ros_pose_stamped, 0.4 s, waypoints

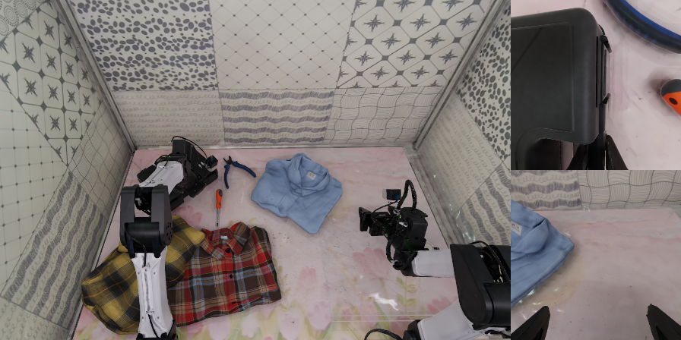R 386 -298 84, 90 9 -43, 6 -100 -6, 94. L 526 292 34, 39 -9 -92, -70 -68 -23, 17. Camera -112 77 893, 64 0 -77, -1 -100 -1
right_pose: {position: {x: 0.3862, y: -0.2976, z: 0.0844}, orientation: {x: -0.846, y: -0.010, z: -0.531, w: 0.044}}
right_gripper: {position: 0.0938}
left_pose: {position: {x: 0.5265, y: 0.2920, z: 0.0340}, orientation: {x: -0.893, y: 0.400, z: -0.201, w: 0.039}}
left_gripper: {position: 0.0173}

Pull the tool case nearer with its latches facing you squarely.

right_pose: {position: {x: 0.3863, y: -0.2976, z: 0.0847}, orientation: {x: -0.846, y: -0.010, z: -0.531, w: 0.044}}
left_pose: {position: {x: 0.4681, y: 0.3305, z: 0.0366}, orientation: {x: -0.775, y: 0.597, z: -0.207, w: -0.001}}
left_gripper: {position: 0.0140}
